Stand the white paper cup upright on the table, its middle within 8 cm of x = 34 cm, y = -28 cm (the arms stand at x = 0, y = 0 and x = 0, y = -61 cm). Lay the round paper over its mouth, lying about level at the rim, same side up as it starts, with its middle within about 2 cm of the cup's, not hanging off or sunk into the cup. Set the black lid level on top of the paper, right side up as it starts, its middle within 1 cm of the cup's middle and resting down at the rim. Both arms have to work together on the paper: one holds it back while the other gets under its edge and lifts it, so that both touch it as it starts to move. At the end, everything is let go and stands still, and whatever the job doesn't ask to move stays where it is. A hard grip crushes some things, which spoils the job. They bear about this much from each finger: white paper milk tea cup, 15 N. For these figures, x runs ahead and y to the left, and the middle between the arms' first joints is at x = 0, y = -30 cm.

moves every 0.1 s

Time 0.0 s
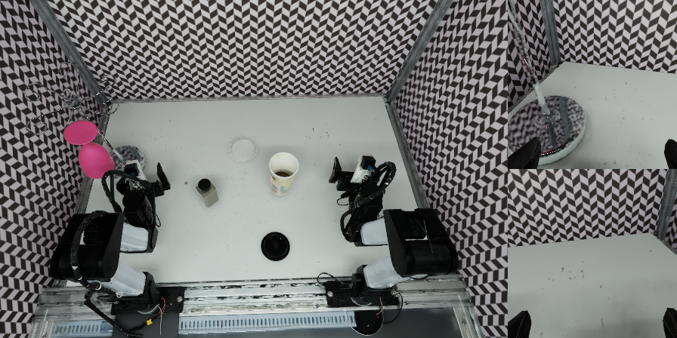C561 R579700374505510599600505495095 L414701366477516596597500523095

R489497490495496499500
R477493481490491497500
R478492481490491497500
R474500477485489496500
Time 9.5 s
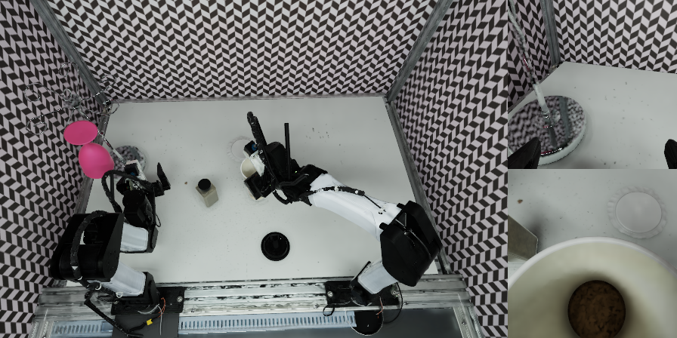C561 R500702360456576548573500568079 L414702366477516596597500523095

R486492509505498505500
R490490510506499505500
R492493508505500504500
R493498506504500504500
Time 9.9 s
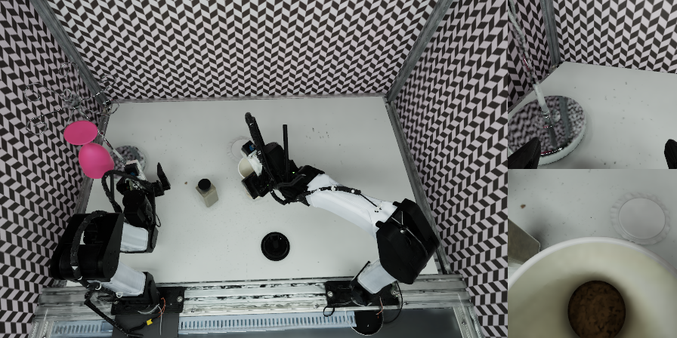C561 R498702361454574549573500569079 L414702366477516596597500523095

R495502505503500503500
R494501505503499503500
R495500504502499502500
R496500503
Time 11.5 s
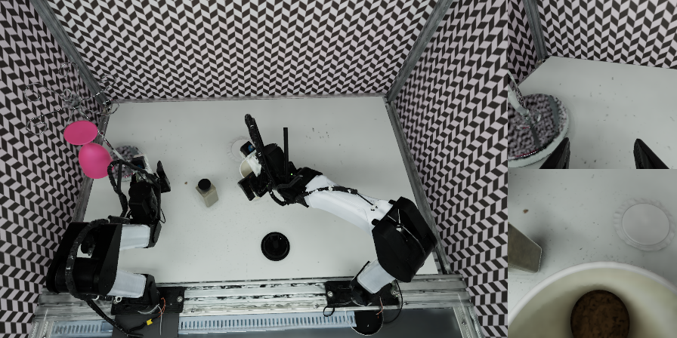C561 R497703362451572550572501570093 L421700370483524596598498518046

R522469479 L518514508483501495493
R527460477500502500500 L520519507480501495500
R529460477 L523516508480502494500
R524474481498502498500 L519509507485501495500
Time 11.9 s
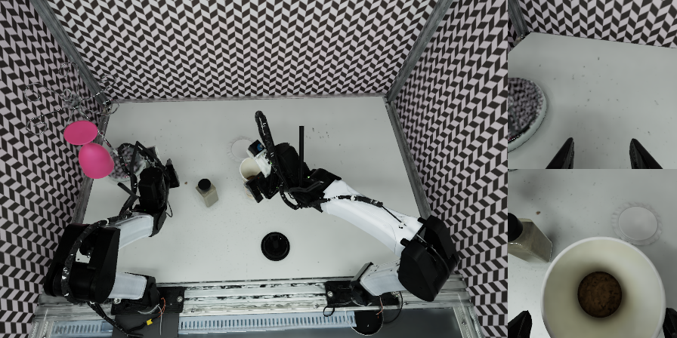C561 R502693357450570551572501570093 L428704373487539591599496515042

R521477495492506501500 L520509507484501495500
R519476509487510503500 L524512508481502494500
R518473520483514506500 L529512511479503493500
R515478521480515507500 L532515512478504493500
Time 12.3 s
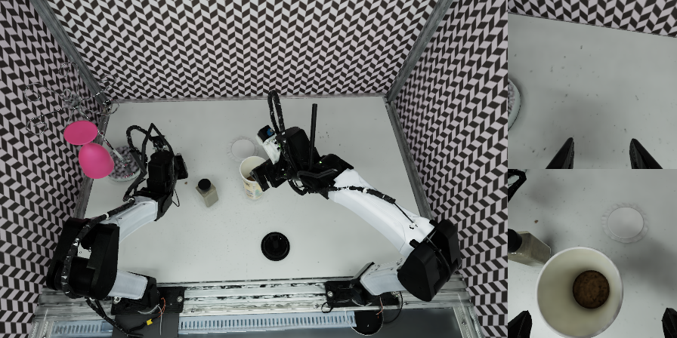C561 R507685360451572549576508565093 L435704378493551585599492513042

R514488518477514507500 L532521508476504493500
R514492517476514507500 L533523505474504493500
R512497518476514507500 L533521505474504493500
R510501518477514507500 L534518505475504493500
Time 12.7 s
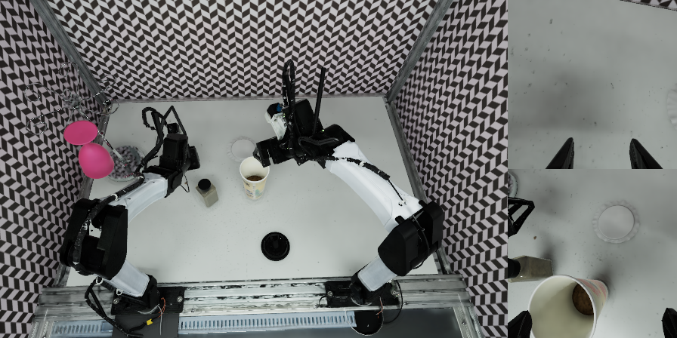C561 R510681371452578540583527548093 L447707385503570572599486510042

R506514518479512507500 L532518503476505493500
R503524518480511506500 L531519502476505493500
R502523513485509504500 L523517498480503495500
R499523515487508504500 L521515497482503495500
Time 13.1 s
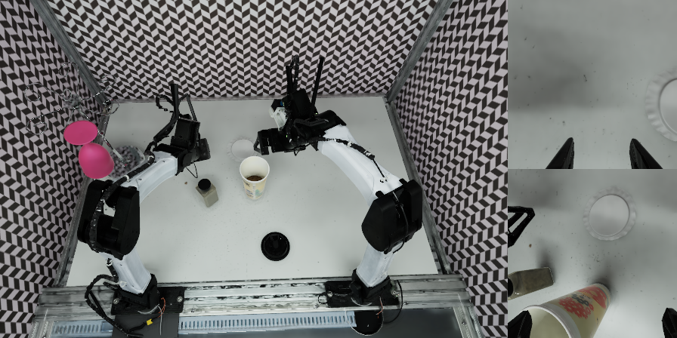C561 R511689377452582531586537535093 L455710389510580559598481508042

R498521518489508505500 L521513497482503496500
R498522523490509505500 L523511500483503495500
R498526526490509505500 L524511502483503495500
R497528527491509505500 L524513499482504495500
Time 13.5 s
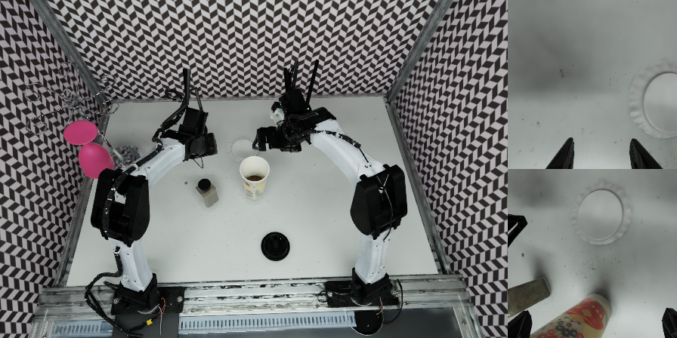C561 R510701383451584523587544523093 L462712392517587546597477508042

R496525527492509505500 L523513499482504496500
R496524528492509506500 L523513498482504496500
R497523529492509506500 L523512497482504496500
R497522528492509505500 L522512496482503496500
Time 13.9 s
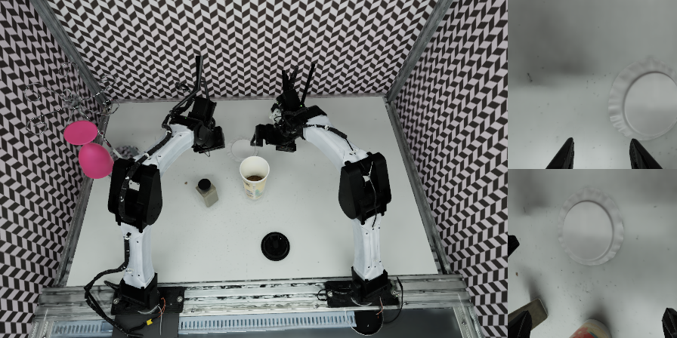C561 R508712391450584519586549512093 L469714397523591534596473507042

R499514519494507504500 L516511493485502497500
R499511515495506503500 L513511491486502498500
R499508512495505503500 L511510490487502498500
R498508514496505503500 L511509494488502498500
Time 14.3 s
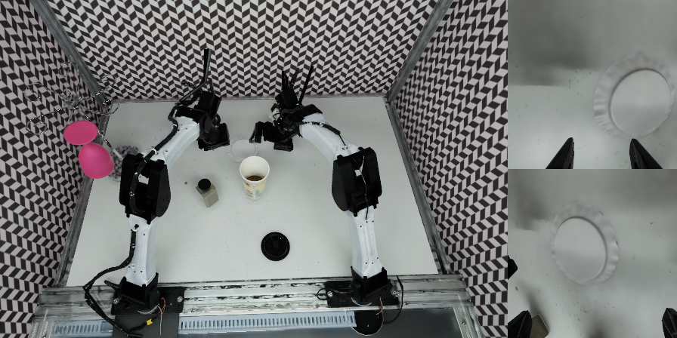C561 R507718396448583518585552506093 L474715398527593526595471508042

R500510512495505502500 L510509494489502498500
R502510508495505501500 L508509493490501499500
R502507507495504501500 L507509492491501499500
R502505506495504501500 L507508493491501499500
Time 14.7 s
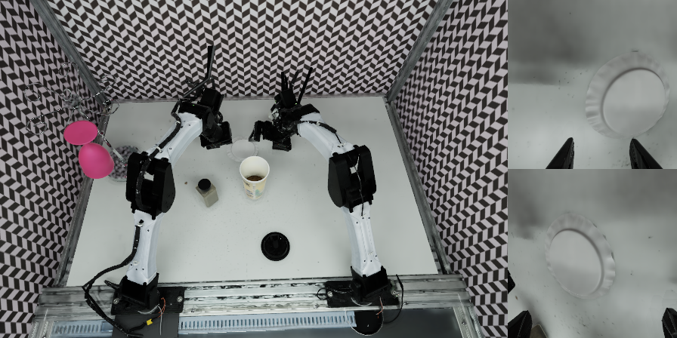C561 R506721399447583517585553503093 L475716398528594521595469508042

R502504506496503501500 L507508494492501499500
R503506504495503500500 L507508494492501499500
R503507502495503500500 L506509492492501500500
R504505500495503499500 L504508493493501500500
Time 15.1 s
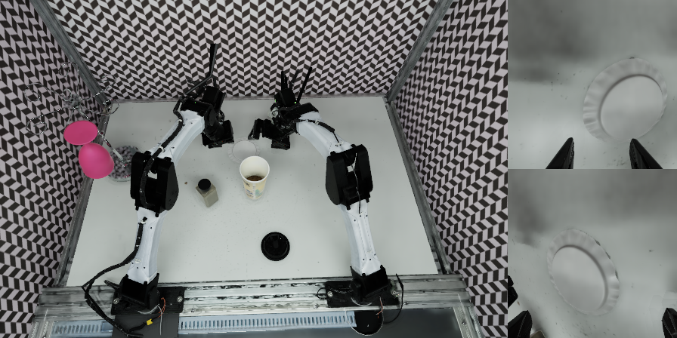C561 R505723401446583517584555501093 L477716399530594517594468509042

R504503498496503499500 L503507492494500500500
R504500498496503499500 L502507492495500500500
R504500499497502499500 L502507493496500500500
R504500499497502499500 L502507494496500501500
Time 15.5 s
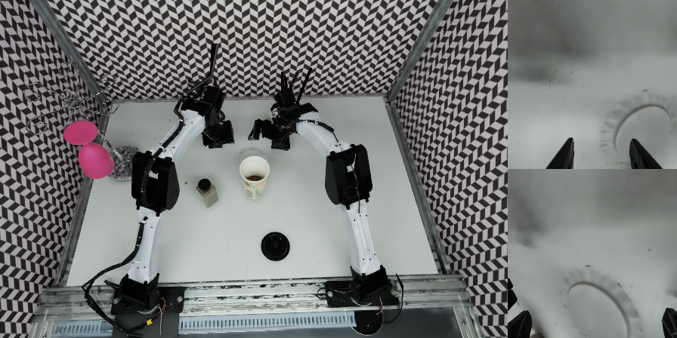C561 R505723401446583516584555500093 L477716399530594516594468509042

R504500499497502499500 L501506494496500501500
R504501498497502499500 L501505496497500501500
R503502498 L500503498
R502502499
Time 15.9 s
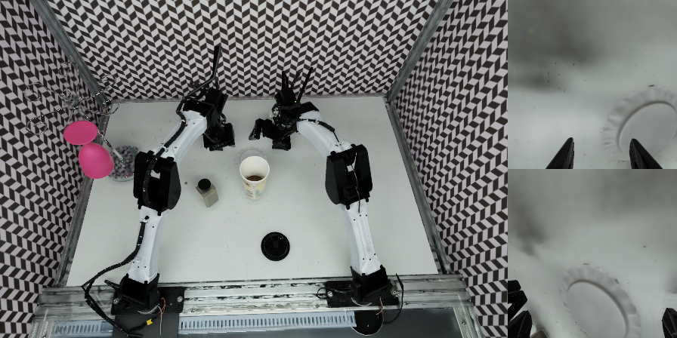C561 R506723401447583515584554497093 L478718397529595512595469510042

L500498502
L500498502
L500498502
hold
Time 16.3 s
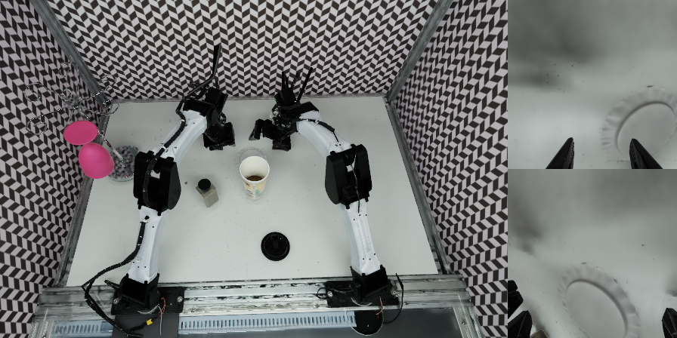C561 R506724401447584514584554496093 L478718397530595513595469510042

hold
hold
hold
R507498487498501501460 L504499497501506500500
R514496476495502501460 L509498494501510500500
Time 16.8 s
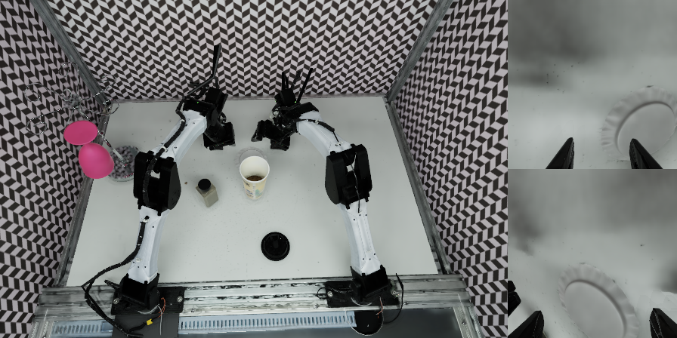C561 R507726399448584513585553495065 L478718397530595513595469509042

R515494472494503501460 L510498493501512500500
R513480476497503503460 L511497492501513499500
R508471480500502505460 L510498492501512500500
R506472481500501505474 L508500492501511500500
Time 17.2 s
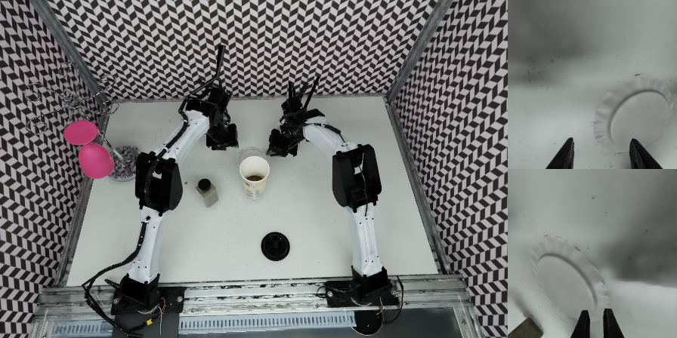C561 R513727391450586508585551487004 L481717395531594510595469499042

R504476483500501504491 L507500494501510500500
R503481485500501504500 L506499495501509500500
R502484485499501503500 L505499496501507500500
R500484490501500504500 L506499495501508500500
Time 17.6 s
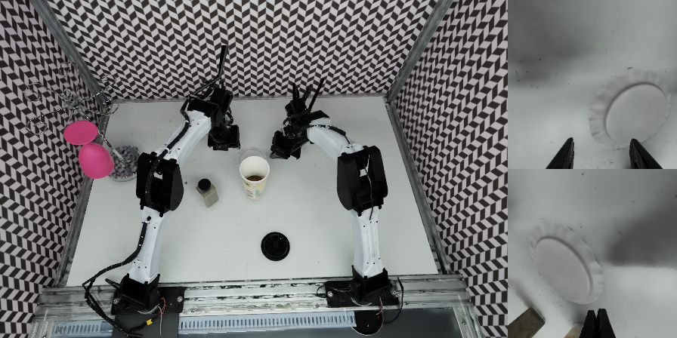C561 R515725387449586506585551485000 L483716394532594509595469492042

R499483494502500504500 L507499494501509500500
R499484495502500503500 L509499493501511500500
R498484496502500503500 L509498493501511499500
R498484496503499503500 L508499494501510499500
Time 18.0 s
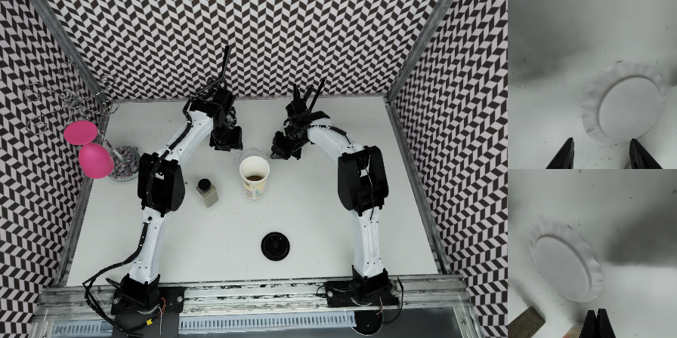C561 R515725387449586506584552484000 L485716392533594508594469484042

R498484496503499503500 L505500495500507500500
R498485497503499503500 L503501497500505500500
R498489499 L502501498500504500500
R499497500 L501501498
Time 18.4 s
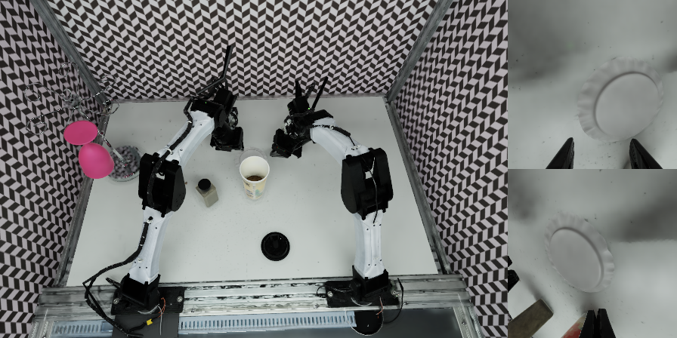C561 R515720386446584509583555486000 L486716392533594507593469481042

R500503499 L501501498
R501505499 L502501499
R501504499 L501501499
R501503500
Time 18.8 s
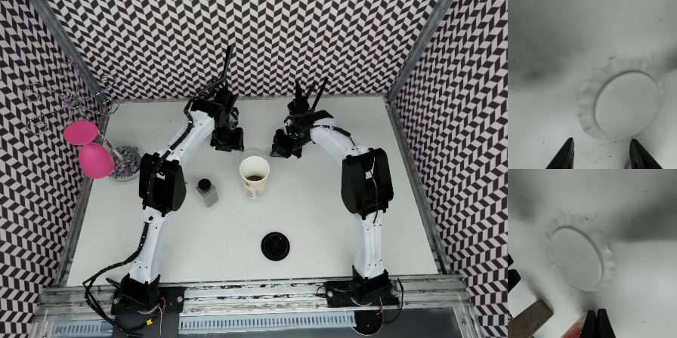C561 R515721386446584508583555486000 L486716391533594506593469479042

R500503500
R500503500
R500503500
R500503500
R500503500
R500503500
R500502500
R500502500
R500502500
R500502500
R500502500
R500502500
R500502500
R500502500
R500502500
R500502500
hold
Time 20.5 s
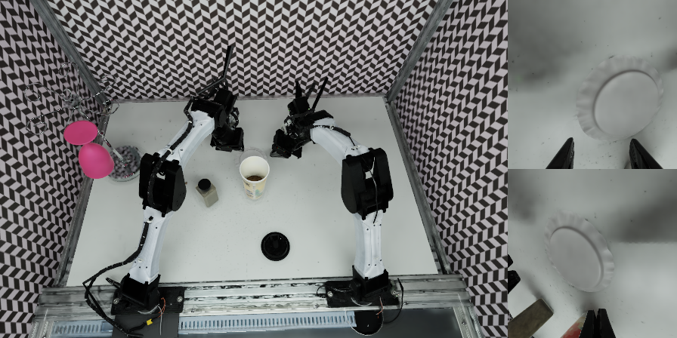C561 R515721386446584508583555486000 L486716391533594506593469479042

hold
hold
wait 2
R500509500 L500507500
R500519499 L500515499
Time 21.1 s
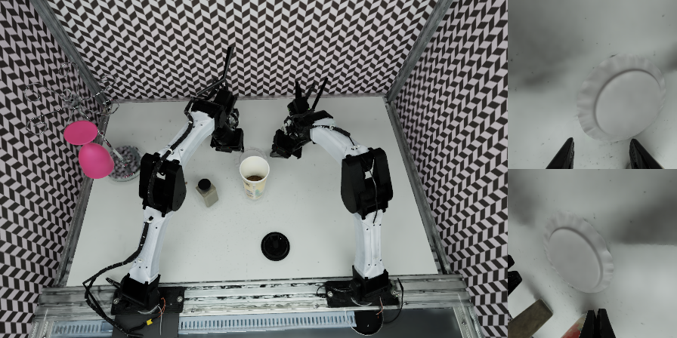C561 R515722386446584508583555486000 L486718391533594505593469479042

R500519498 L501513500
R500522498 L502509503
R499518500 L504504507504499498500
R498517501 L503506506504499498500
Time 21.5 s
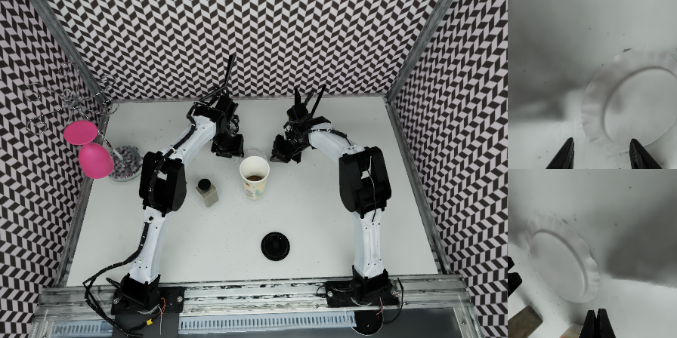C561 R515728385446584507583554485000 L486724389532595503593469479042

R498512500 L502502505503499498500
R499511500 L502499506504499498500
R499510500 L503496507504500498500
R499511500 L502498505503500499500
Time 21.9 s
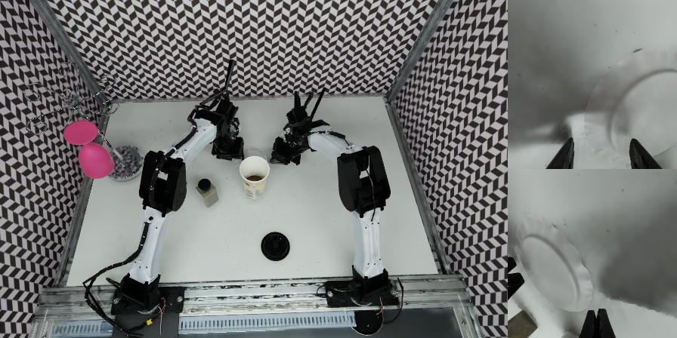C561 R515731385446584508583555486000 L486727389532595503593469479042

R499512499 L502498505503500499500
R500513499 L502500504
R499512499 L502503503
R499509499 L502501504
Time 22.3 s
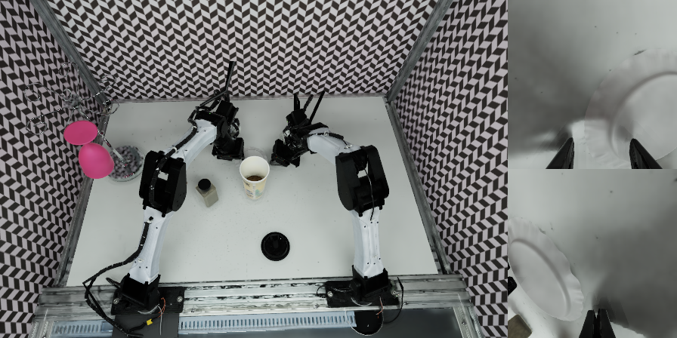C561 R515734385446584508583555486000 L486728389532595504593469479042

R499506499 L502499504
R500503499 L502499504
R500503499 L502499504
R500503498 L502499504
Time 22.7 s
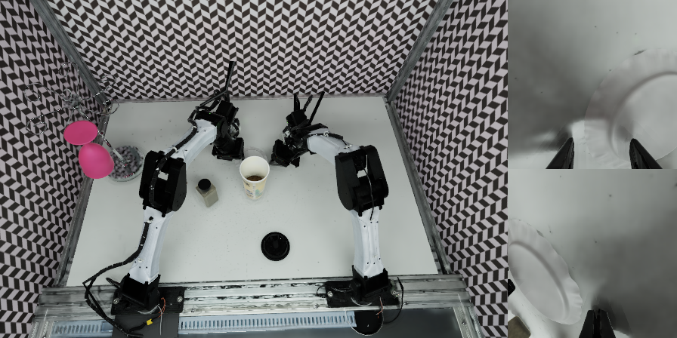C561 R515735386446584509582555486000 L486728389532595504593469479042

R500503498 L502499504
R501503498 L502499504
R501503498 L502499504
R501503497 L502499504
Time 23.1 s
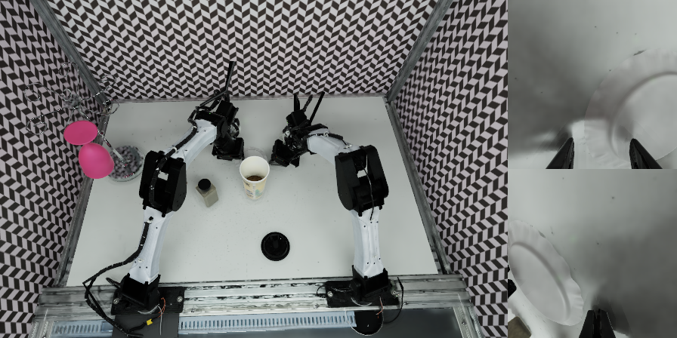C561 R515735386445583509582556487000 L486728390532595504593469479042

R501503497 L502499504
R500502498 L504499503
R498502498 L506499502
R497502498 L507500501
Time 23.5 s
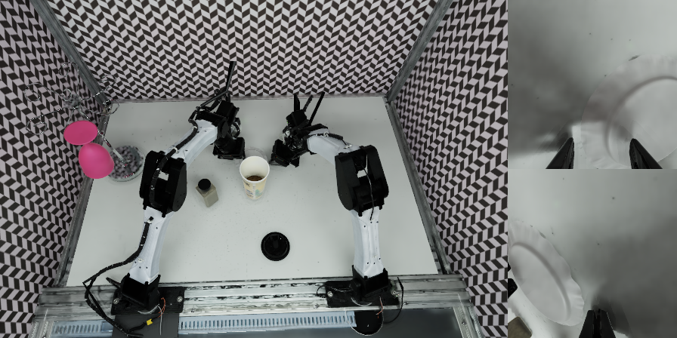C561 R514735386445583509582556486000 L487728390533594505592469478042

R495502498 L508500499
R494501499 L506500499
R492501499 L505501500
R490501499 L505501501
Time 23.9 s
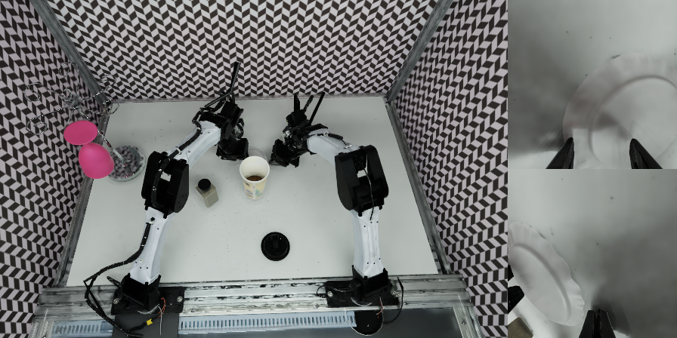C561 R514735386445583509582556485000 L490727389534594505592468477042

R489500499 L505501502
R491501500 L503501502
R493501500 L502501503
R495501500 L500501503
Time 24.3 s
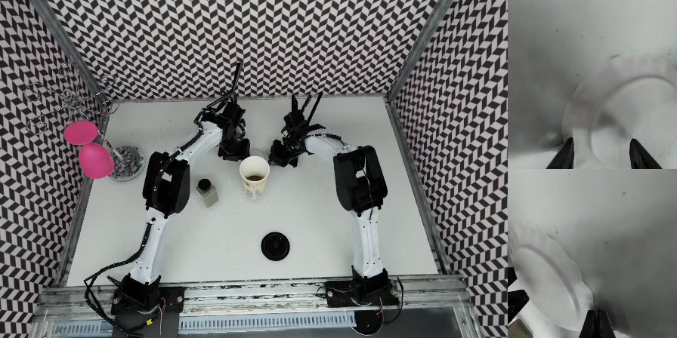C561 R513735386446584509582555486000 L491727389534594505592468478042

R495501500 L499501504
R495501500 L499501504
R495501500 L499501504
R496501500 L499501502
R497501499
